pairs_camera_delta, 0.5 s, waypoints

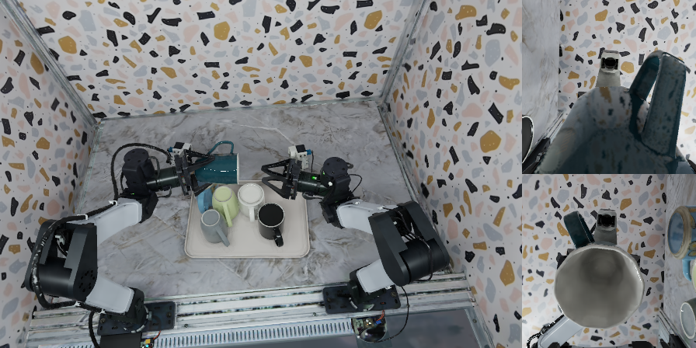R 14 2 858, -97 -19 16, 2 56 83, 56. L -132 -14 861, 96 -22 18, 0 -64 -77, 77. Camera 943, -2 -54 -84

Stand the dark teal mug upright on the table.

R: position x=+0 y=+0 z=+0 rotation rx=-0.1 ry=+0.1 rz=-0.3 grip=-1 | L: position x=-1 y=-10 z=-15 rotation rx=+6.1 ry=+0.8 rz=+0.5 grip=-41
